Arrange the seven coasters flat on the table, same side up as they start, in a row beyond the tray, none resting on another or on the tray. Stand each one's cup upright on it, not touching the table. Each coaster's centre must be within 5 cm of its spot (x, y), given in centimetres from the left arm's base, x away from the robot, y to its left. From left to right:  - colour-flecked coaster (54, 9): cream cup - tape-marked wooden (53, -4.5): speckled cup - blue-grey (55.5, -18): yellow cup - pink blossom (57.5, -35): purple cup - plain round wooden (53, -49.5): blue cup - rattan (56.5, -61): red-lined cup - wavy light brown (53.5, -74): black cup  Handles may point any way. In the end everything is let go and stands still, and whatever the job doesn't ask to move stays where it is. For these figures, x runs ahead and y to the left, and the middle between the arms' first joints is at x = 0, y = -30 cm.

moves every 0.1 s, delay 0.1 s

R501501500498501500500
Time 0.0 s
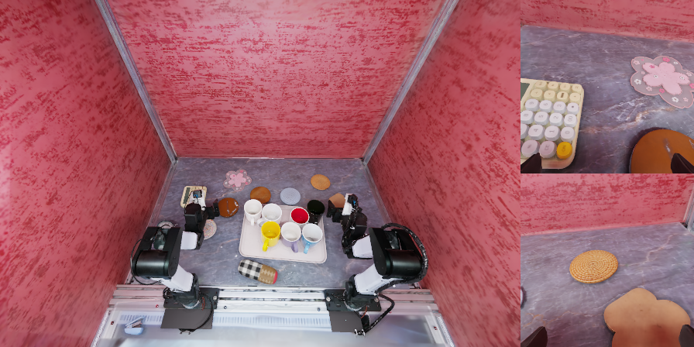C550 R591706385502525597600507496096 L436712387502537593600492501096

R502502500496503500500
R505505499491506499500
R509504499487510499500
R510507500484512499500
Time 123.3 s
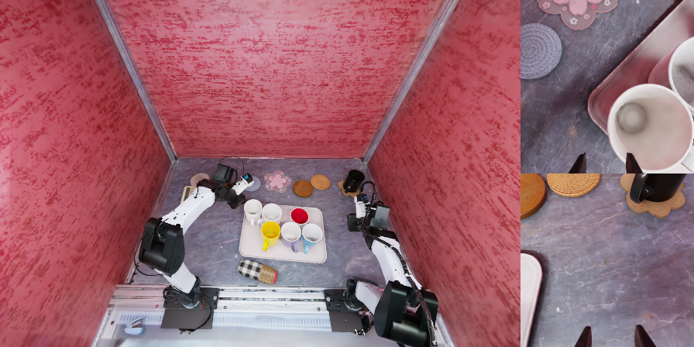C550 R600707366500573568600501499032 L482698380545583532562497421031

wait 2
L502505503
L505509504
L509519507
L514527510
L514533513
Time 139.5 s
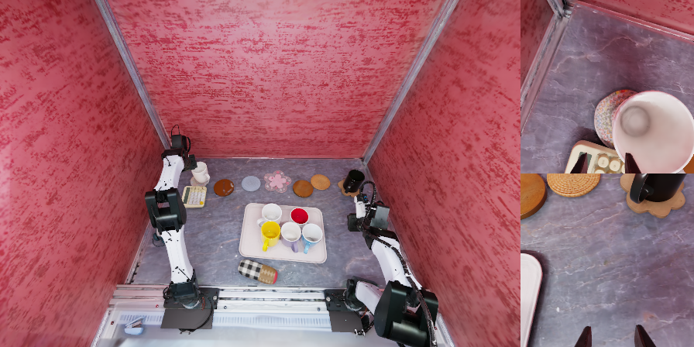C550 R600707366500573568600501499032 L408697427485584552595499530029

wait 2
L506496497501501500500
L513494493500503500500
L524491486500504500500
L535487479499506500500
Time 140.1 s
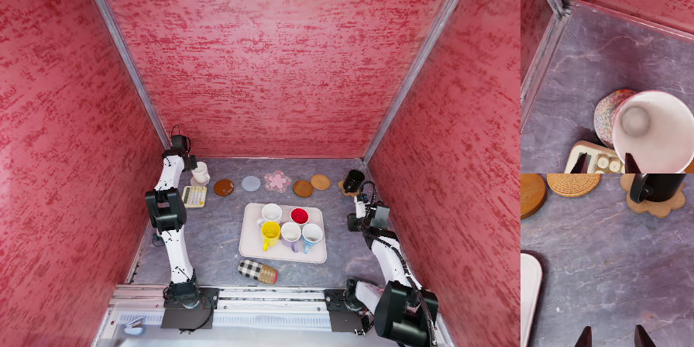C550 R600707366500573568600501499032 L408698427485584552595499530029

L541479476500507500500
L542472476502507500500
L539475473502507500500
L538481470500506499500
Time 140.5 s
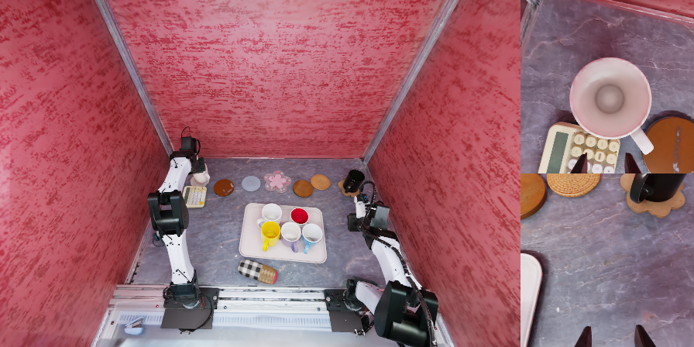C550 R600707366500573568600501499032 L421696421490585551598499522029

L526487477500504499500
L527489477499503499500
L529491474499504499500
L536491469498505499500
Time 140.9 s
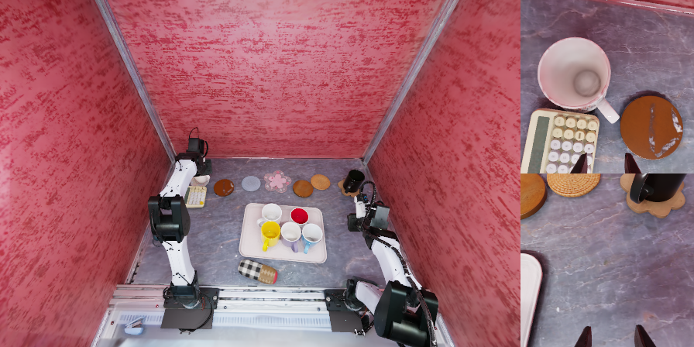C550 R600707366500573568600501499032 L431693416493585552599499515029

L529490475499503499500
L528489475500503500500
L528492473499503500500
L533494468498504500500
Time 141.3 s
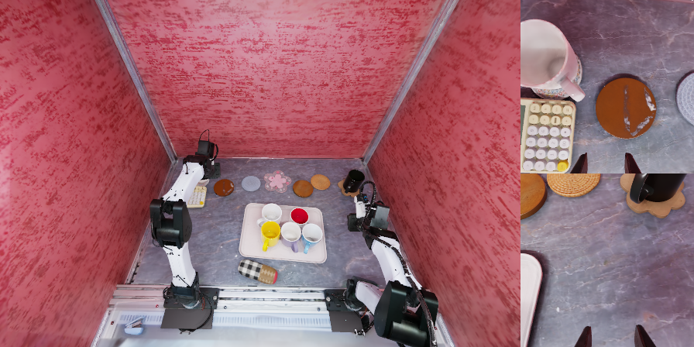C550 R600707366500573568600501499032 L442693411497586551600499508029

L525492475
L526492474499503499500
L526494472498503500500
L531496468497503500500
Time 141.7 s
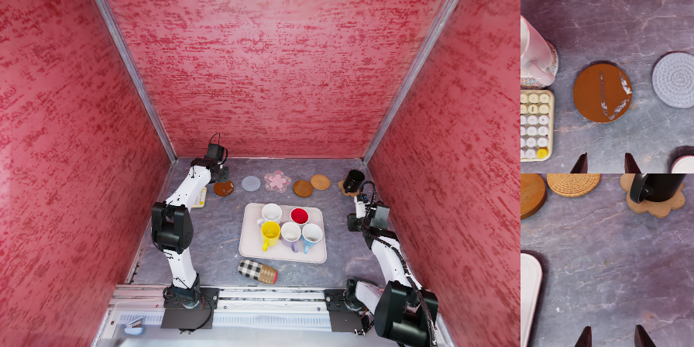C550 R600707366500573568600501499032 L453692406500586550600499501029

L523495473498502500500
L524496472498503500500
L524497470498503500500
L529497467497503500500
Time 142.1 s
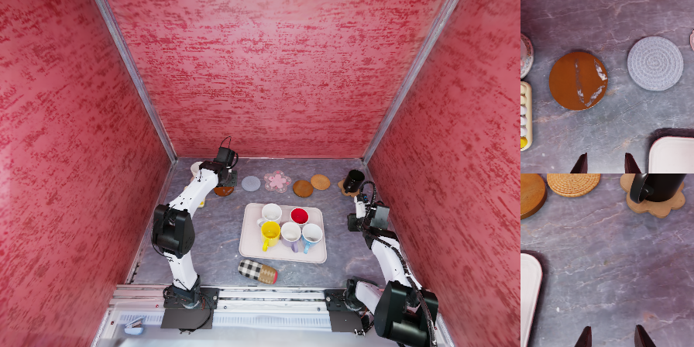C550 R600707366500573568600501499032 L463692400503587549600499495029

L522496473498502500500
L523496473498502500500
L522498471497502501500
L527499468497503501500
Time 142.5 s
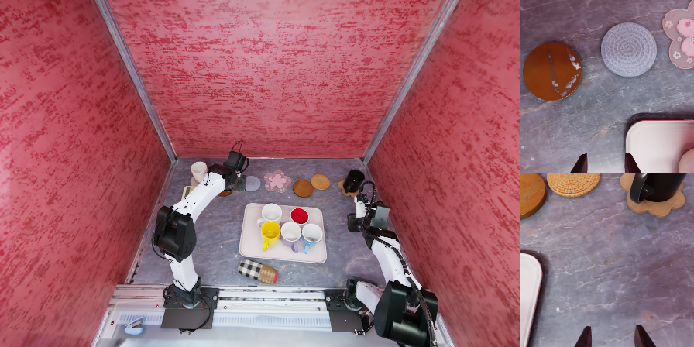C550 R600707366500573568600501499032 L474692395506588548599498489029

L520498472497503501500
L520499472497503501500
L520499472498502501500
L526499469498503501500
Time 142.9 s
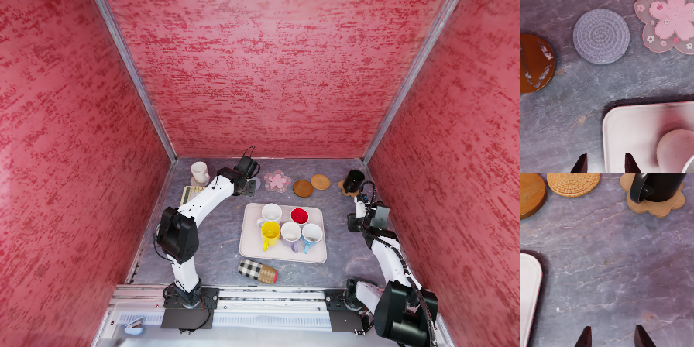C550 R600707366500573568600501499032 L484693389509589546599499483029

L519499474498502501500
L519501474497502501500
L519502474497502501500
L525504472497503502500
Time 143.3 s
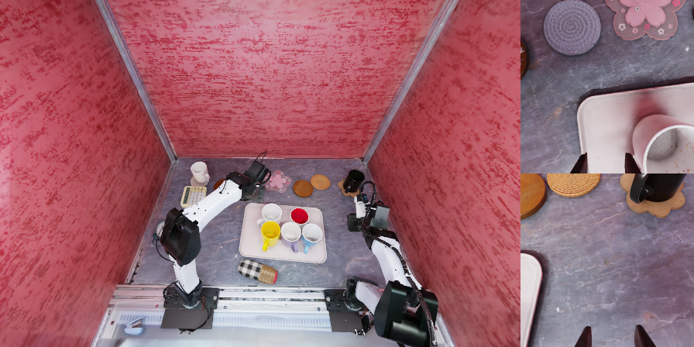C550 R600707366500573568600501499032 L494693382512589544597498477029

L519503477497502502500
L521505479497502502500
L522508480497502502500
L527510477497503502500
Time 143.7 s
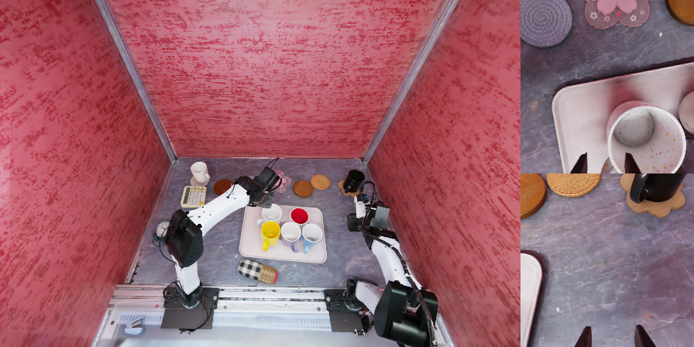C550 R600707366500573568600501499032 L503694376515589542596498471029

L520508480497502503500
L518507482497502502500
L514506485498501502500
L513508486498501503500
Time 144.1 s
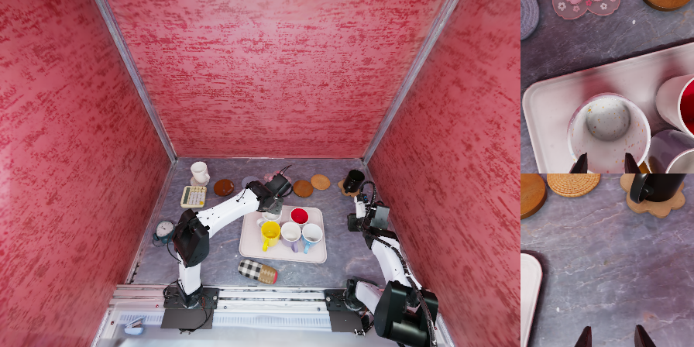C550 R600707366500573568600501499032 L513696370517590540594498466029

L512508486498501503500
L511507486498501503500
L506505489498500502500
L503504492
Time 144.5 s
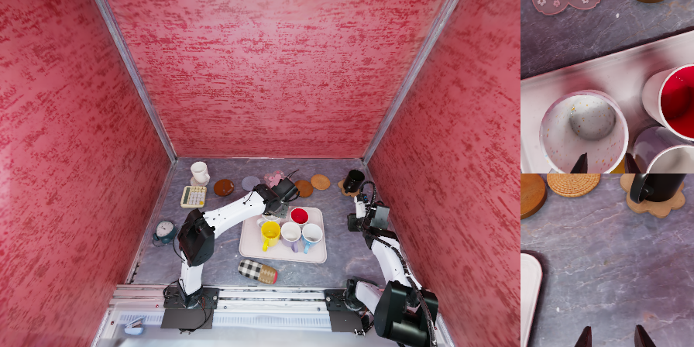C550 R600707366500573568600501499032 L519698367518591538593498463029

L501504492499499502500
L502505492499499503500
L503505492
L503505493499499502500
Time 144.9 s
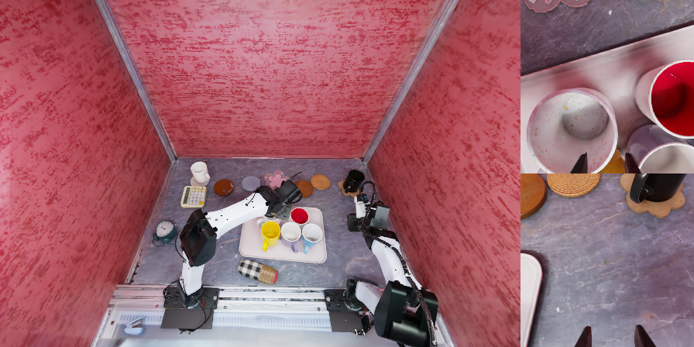C550 R600707366500573568600501499032 L521699366518591538592498462029

L499505494
L497503495
L496502496
L496502496
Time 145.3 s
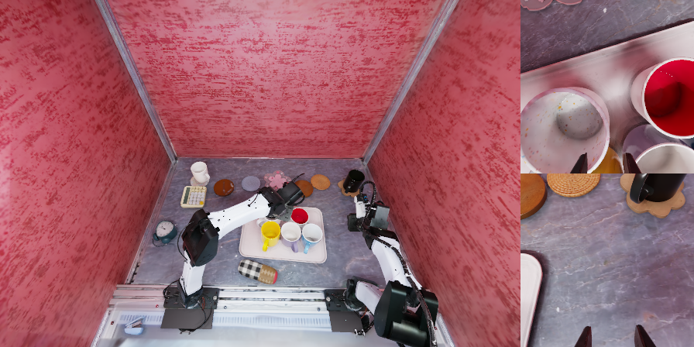C550 R600707366500573568600501499032 L522700365518591538592498462029

L496502496
L496502496
L496502496
L495502497
L495502498
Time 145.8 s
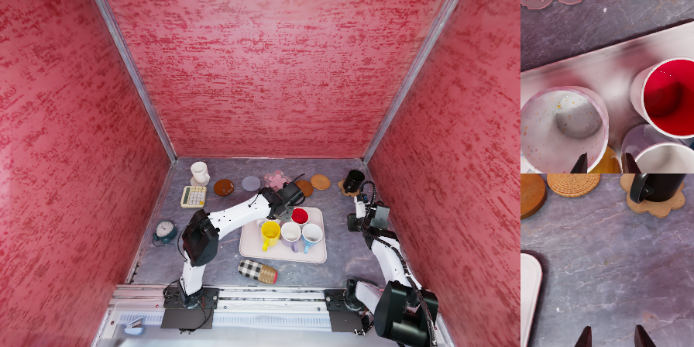C550 R600707366500573568600501499032 L522700365517591538593498462029

L496502498
L497502498
L498501499
L498501499
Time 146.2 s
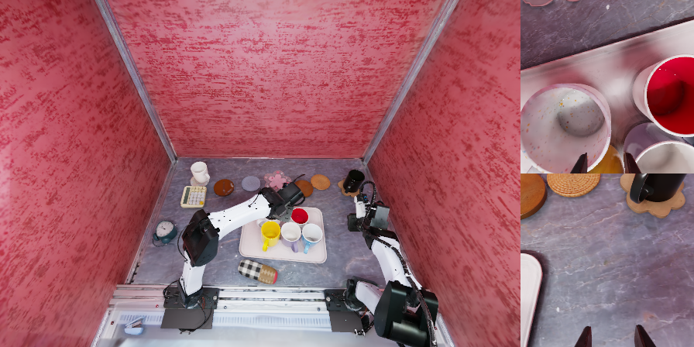C550 R600707366500573568600501499032 L522700364516591538593499463029

hold
hold
hold
hold
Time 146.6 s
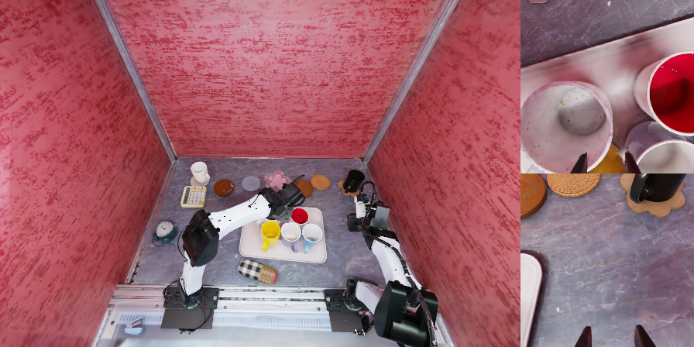C550 R600707366500573568600501499032 L521701364515592537593499463029

hold
L502503502
L503509503
L505518507
L507527510500501500500
L509530512
L509533512
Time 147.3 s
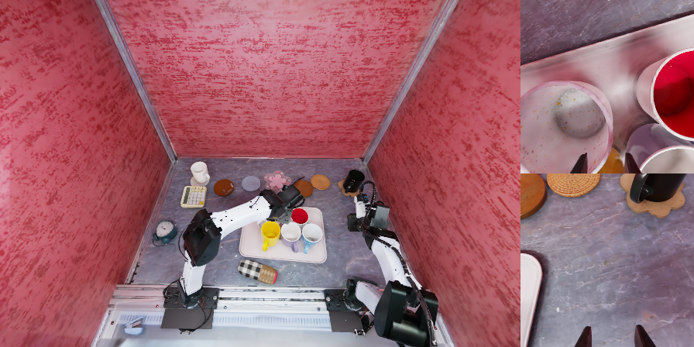C550 R600707366500573568600501499032 L522705364515592537593500463029

L508528511
L508522512
L507514511
L505510509
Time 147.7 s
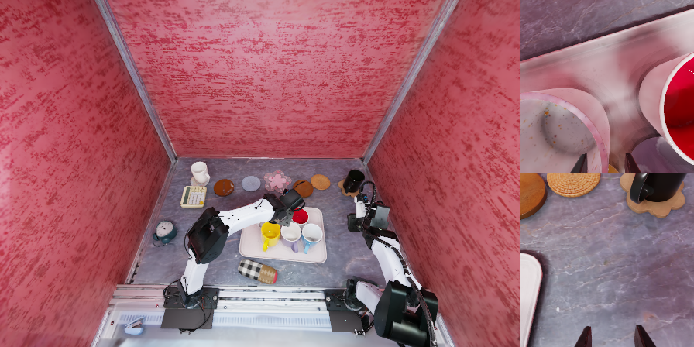C550 R600707366500573568600501499032 L523712366514592537593500463029

L503509506500501499483
L502509505499501499483
L502510504499501499486
L504510502499501499495
